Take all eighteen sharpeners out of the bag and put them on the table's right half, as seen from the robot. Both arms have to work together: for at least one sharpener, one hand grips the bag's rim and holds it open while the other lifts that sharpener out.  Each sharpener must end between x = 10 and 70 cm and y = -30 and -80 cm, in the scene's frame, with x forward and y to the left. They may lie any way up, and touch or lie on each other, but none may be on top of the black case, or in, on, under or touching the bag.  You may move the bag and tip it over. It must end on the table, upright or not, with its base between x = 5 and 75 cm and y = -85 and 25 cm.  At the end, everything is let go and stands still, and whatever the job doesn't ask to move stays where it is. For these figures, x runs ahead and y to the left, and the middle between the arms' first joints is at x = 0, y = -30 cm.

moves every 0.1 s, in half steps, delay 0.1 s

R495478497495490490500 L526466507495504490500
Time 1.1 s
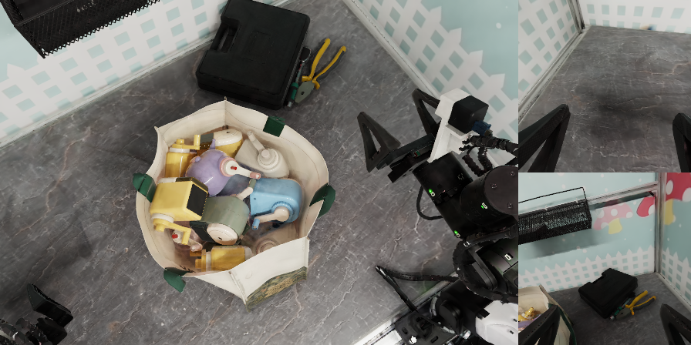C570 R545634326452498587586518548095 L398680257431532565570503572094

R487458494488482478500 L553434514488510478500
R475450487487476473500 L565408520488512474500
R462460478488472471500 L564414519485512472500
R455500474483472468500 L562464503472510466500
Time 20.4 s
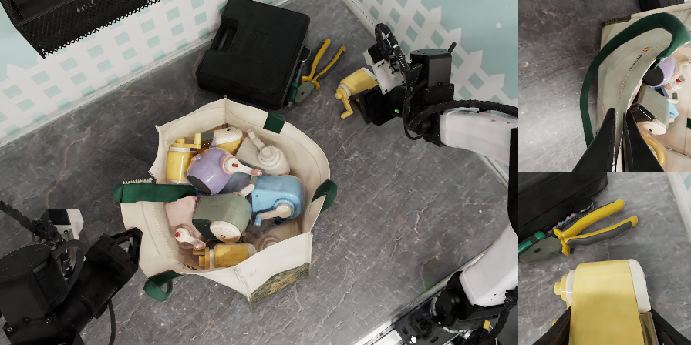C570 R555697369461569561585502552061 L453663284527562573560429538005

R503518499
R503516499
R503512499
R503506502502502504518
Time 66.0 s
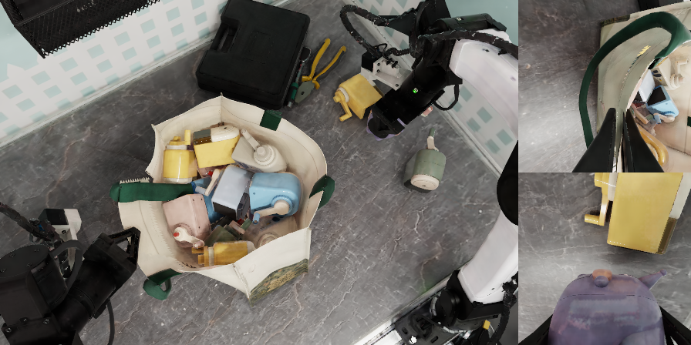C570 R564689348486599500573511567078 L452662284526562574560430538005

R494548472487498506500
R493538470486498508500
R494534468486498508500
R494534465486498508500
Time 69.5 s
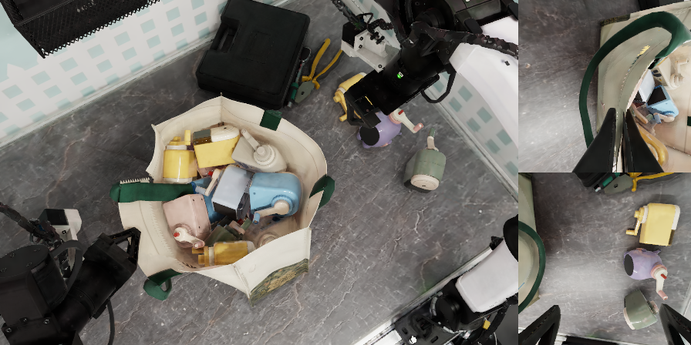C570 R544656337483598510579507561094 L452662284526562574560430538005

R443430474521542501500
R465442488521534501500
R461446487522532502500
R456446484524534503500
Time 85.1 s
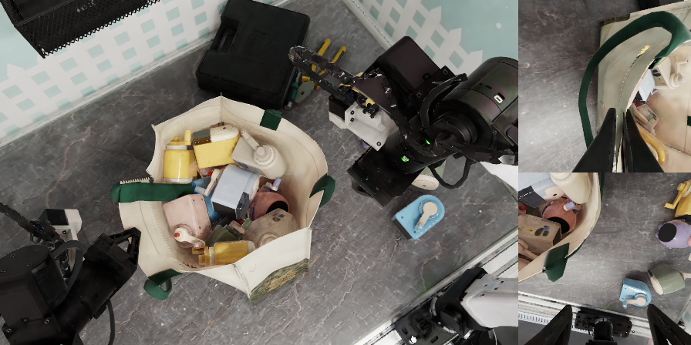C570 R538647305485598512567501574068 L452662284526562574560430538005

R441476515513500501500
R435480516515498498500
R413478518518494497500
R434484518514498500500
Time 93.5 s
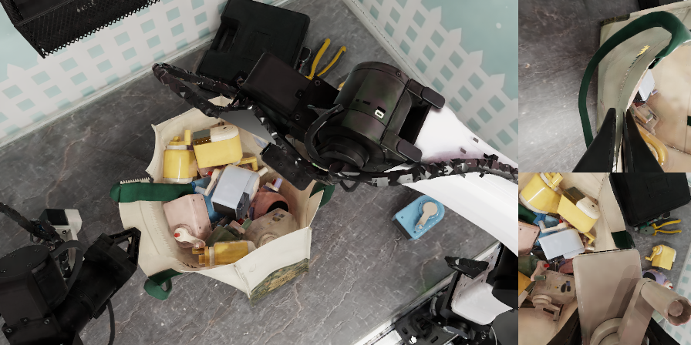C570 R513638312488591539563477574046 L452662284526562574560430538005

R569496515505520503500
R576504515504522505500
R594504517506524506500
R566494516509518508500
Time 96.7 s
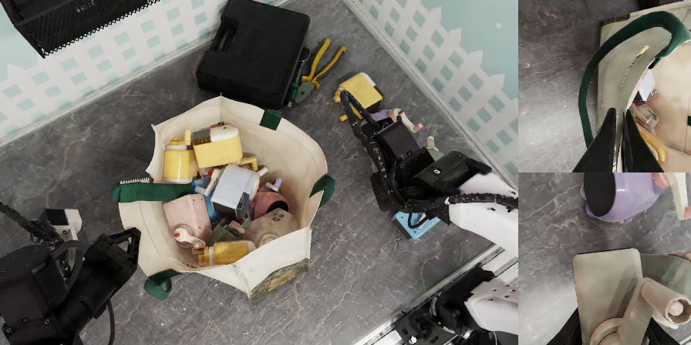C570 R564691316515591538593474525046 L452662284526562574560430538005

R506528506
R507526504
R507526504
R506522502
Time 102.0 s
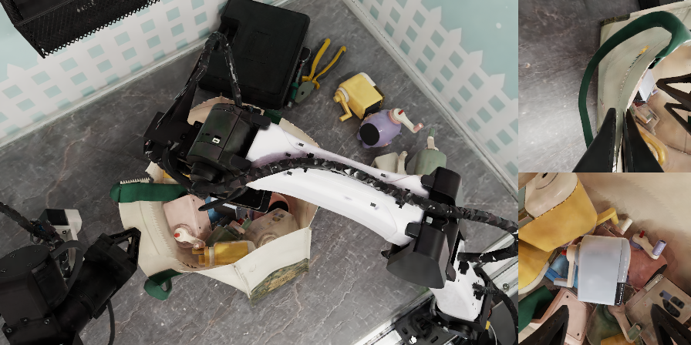C570 R490670304502599515597502475078 L452662284526562574560430538005

R493504493
R495498492
R499496490
R499496490
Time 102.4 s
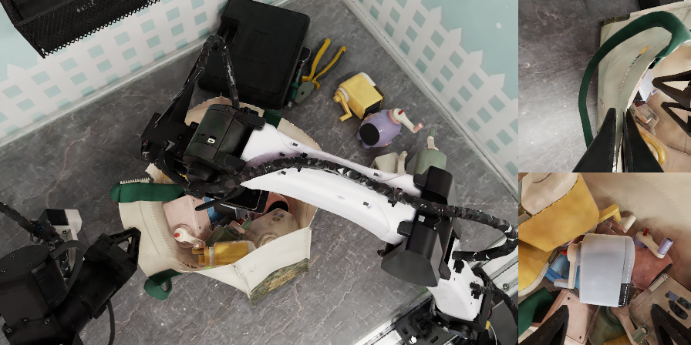C570 R489671304502599514597502475078 L452662284526562574560430538005

R498496492
R502498494
R504502493
R506502494
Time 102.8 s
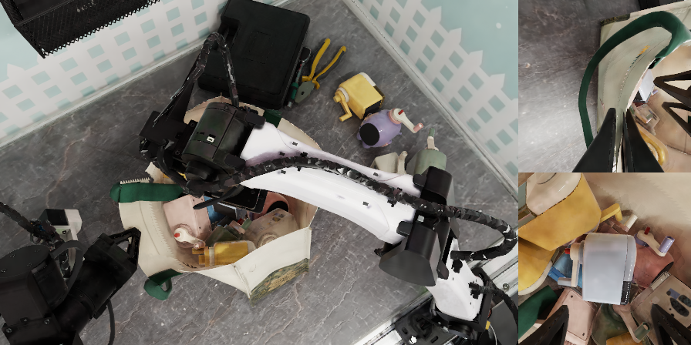C570 R488671304501599513596502474078 L452662284526562574560430538005

R504502498
hold
hold
hold
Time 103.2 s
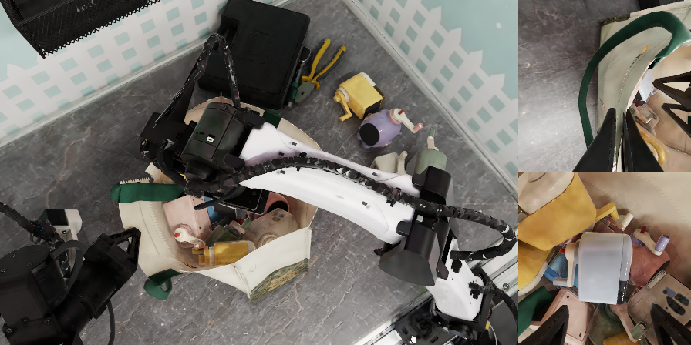C570 R489671304503599512596501473078 L452662284526562574560430538005

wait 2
R497526501507504497506
R497554501514508497506
R498572503512508496500
R495568508512504500500
R492542516511502505500
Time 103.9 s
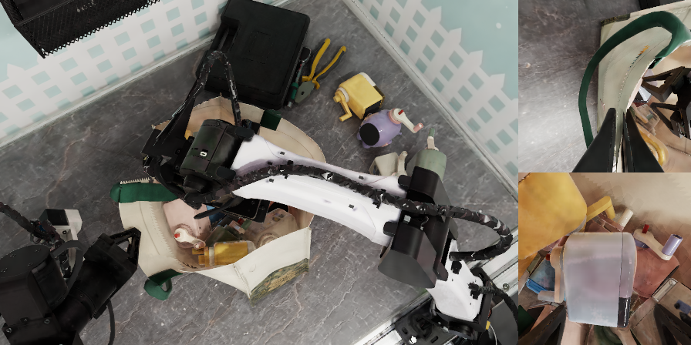C570 R489680303507599513596498471083 L452663284526562574560430538005

R499530516510502504500
R494510517510502506500
R495504516510502506500
R494498513508500505500
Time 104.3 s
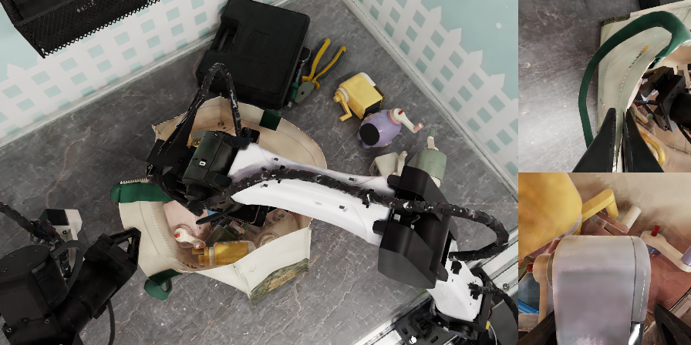C570 R490686303508599514595497470083 L452663284526562574560430538005

R495498511508500505500
R494496510507500507494
R494496510507500507494
R494494510506500506488
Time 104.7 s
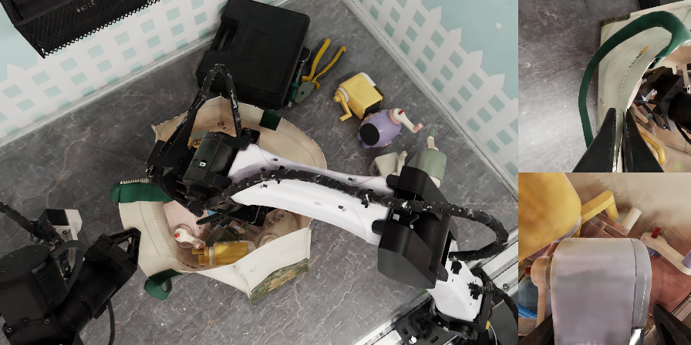C570 R489687304507599515595498470078 L452663284526562574560430538005

R495492508506500506488
R497490508507500504488
R501490506505500503488
R505486503504500500488
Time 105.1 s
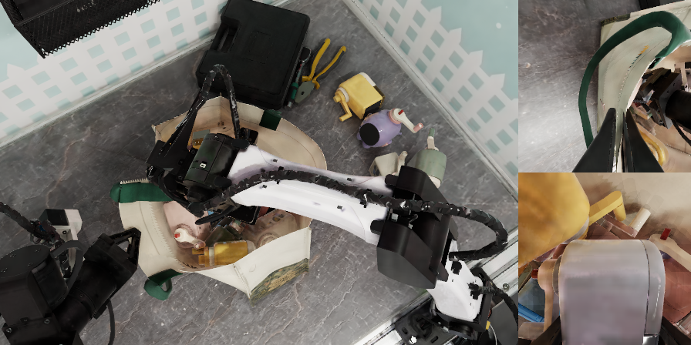C570 R488687304505599516595500470063 L452663284526562574560430538005

R508486503503500499488
R506488502501500498488
R506488502501500498494
R506490499501500498494
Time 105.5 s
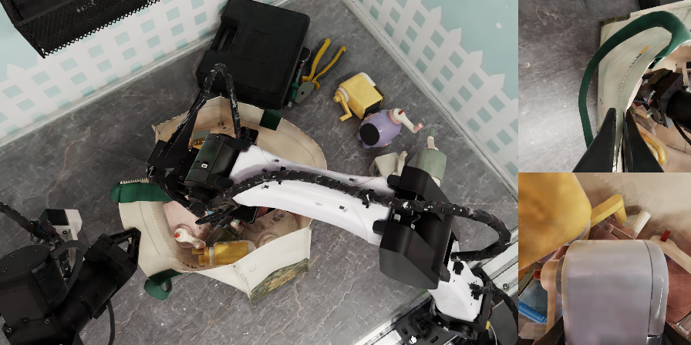C570 R488687305505598517595501470060 L452663284526562574560430538005

R503478499500500500494
R501466498500500500504
R500442500501500503500
R494422501
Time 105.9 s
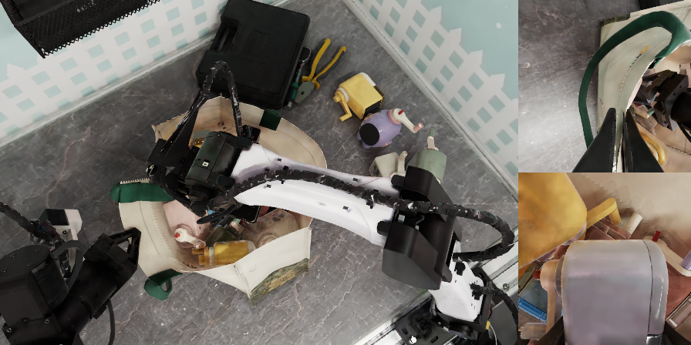C570 R489684304506598518595500470060 L452662284526562574560430538005

R496410502503500507500
R500406500503500507500
R507440497
R507472497
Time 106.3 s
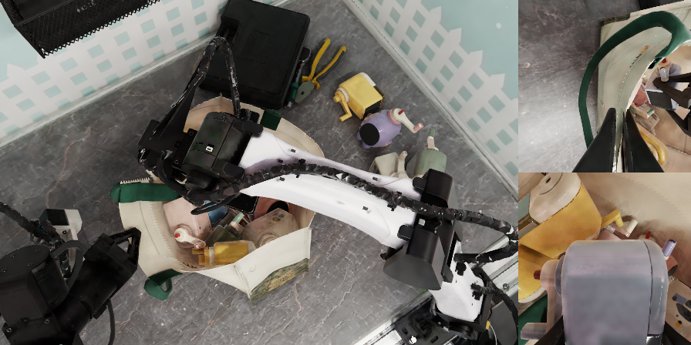C570 R488669305501598520595505470060 L452662284526562574560430538005

R505494496
hold
R493502500
R491502504
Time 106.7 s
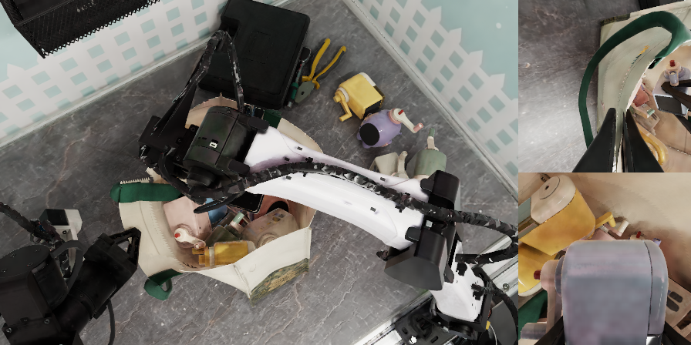C570 R490668304503598519595503470060 L452662284526562574560430538005

R491502504
R491502504
R493506500
R494508501
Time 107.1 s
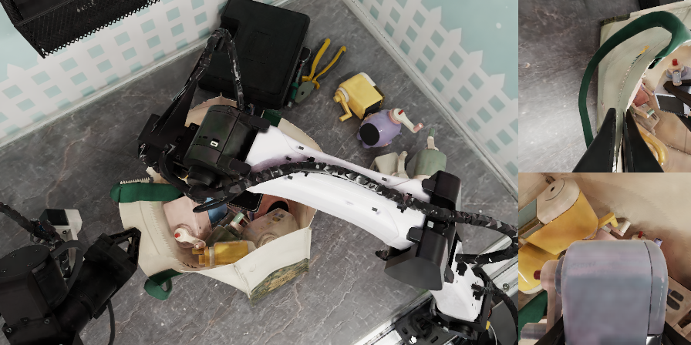C570 R489667305502598520595505470060 L452662284526562574560430538005

R497510501
R497510501
R496510500
R493480496511498505500 L488500485500504500496
R490450494523496512500 L476500471
R493442496525496513500 L475500468499506502496
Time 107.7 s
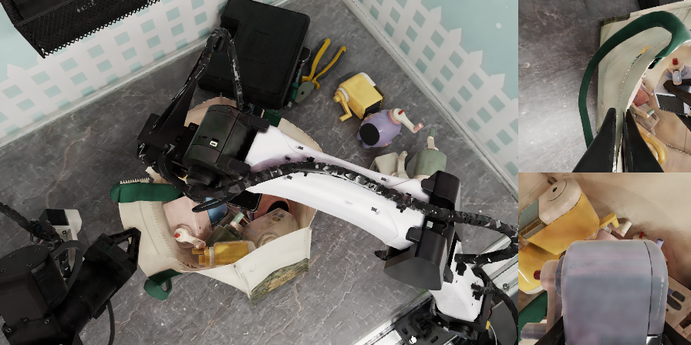C570 R488667305501597522595506471060 L451662284527562574560429538005

R479466499532494520500 L469502455499508502496
R470498507537494523500 L470500443499510502496
R471526534532494520500 L472500435498512503496
R467534560525496520500 L478500437498516503496
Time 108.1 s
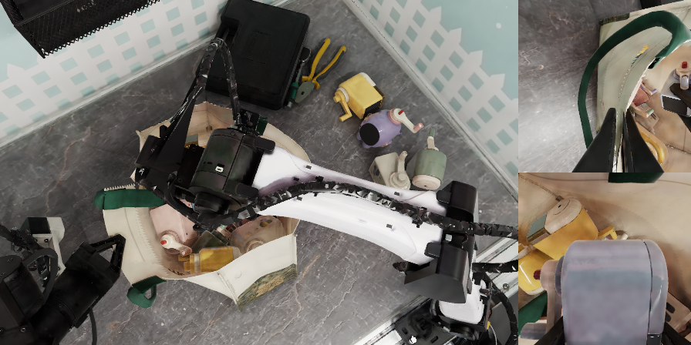C570 R487669303496594534596512476060 L444663280526562574559429538005

R466528580519496522500 L488500440499518502496
R476508568515496517500 L504500453500518500496
R487508572510496514500 L509500451498520499496
R498518589509498508500 L502506444496518500497
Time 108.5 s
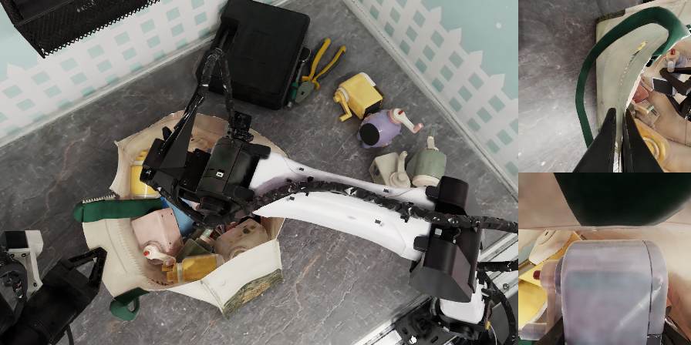C570 R482674309488592536595521479060 L440661276528561575561429535004

R508532607507498504500 L495510437494518498497
R519530602510502499500 L498510440493516500497
R532544625511506493500 L498510435493518503497
R551554648512512489500 L498508432495522504497
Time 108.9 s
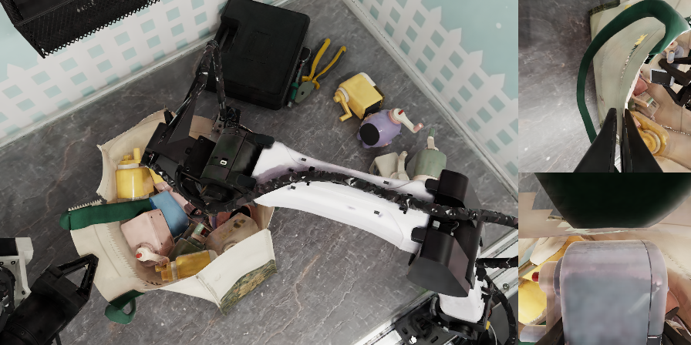C570 R476675310477593528595528485060 L437662274529561574558428536004

R557550645516516486500 L503506436497522505497
R566540643522520483500 L506504442497522508497
R575528644529526480500 L510504450498522511497
R579522645533530478500 L513502454501522510497
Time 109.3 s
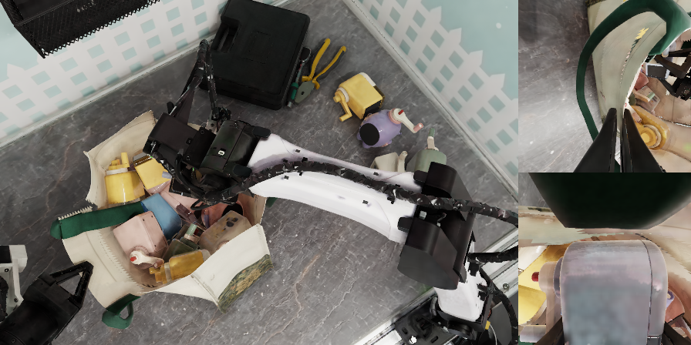C570 R473679310471594519595531489060 L436662271530561573557427537004

R581522646533532478500 L514500455501522510497
R581522646534532476500 L514500455501522510497
R581522646534532476500 L514500455501522510497
R581522646534532476500 L514500455501522510497
R580520647536532477500 L514500455501522510497
